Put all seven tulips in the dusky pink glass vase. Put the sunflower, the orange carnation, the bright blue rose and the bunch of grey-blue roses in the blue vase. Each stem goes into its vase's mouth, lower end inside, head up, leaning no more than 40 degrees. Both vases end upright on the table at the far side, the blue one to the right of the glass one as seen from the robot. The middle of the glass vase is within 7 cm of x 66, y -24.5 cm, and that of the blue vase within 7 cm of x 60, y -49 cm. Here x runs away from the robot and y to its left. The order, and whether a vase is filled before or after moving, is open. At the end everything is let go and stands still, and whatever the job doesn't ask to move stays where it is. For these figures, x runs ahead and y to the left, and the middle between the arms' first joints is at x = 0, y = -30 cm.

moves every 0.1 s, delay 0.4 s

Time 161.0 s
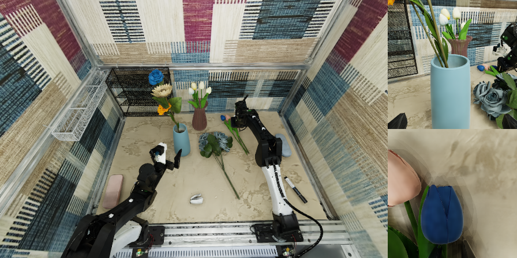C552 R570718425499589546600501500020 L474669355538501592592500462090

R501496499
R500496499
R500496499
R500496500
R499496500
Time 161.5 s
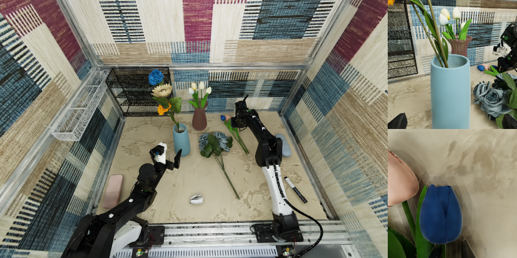C552 R570718425500589546600500499020 L474669355538501592592500462090

R499497501
R499498501
hold
hold
hold
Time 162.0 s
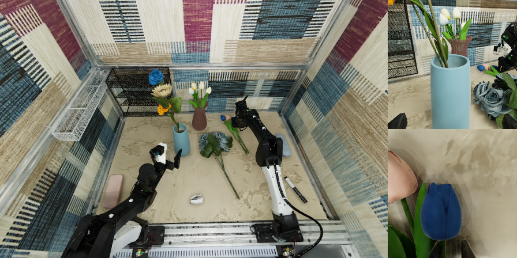C552 R570718425501589546600500499020 L474669355538501592592500462090

R499501501500500501480
R499500501500500501480
R499500501500500501493
hold
hold
hold
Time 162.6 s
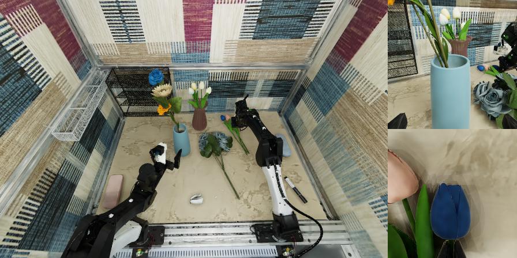C552 R571717425501589546600500499002 L474669355538501592592500462090

hold
R500502500
R500490501505500500499
R500477502509500500499
R495447503518499502499
